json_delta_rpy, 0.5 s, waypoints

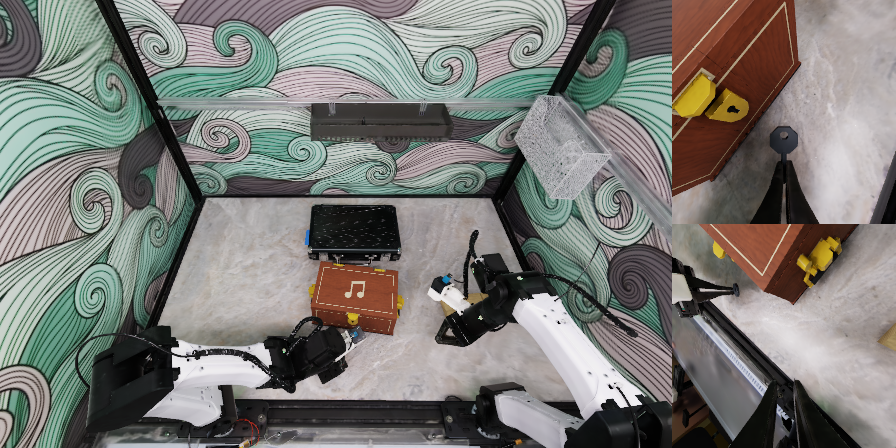R 146 -200 142, -2 50 -87, 51 -74 -44, 19. L 147 33 52, 44 -48 -76, -86 -47 -20, 5. Camera -139 40 871, 65 1 -76, 0 -100 0

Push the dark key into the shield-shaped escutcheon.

{"right": {"position": {"x": -0.2, "y": 0.0, "z": 0.0}, "rotation": {"roll": 0.0, "pitch": 0.1, "yaw": 0.0}, "grip": 0.21}, "left": {"position": {"x": 2.0, "y": -110.2, "z": 13.4}, "rotation": {"roll": -4.8, "pitch": -19.4, "yaw": -16.9}, "grip": 0.00}}
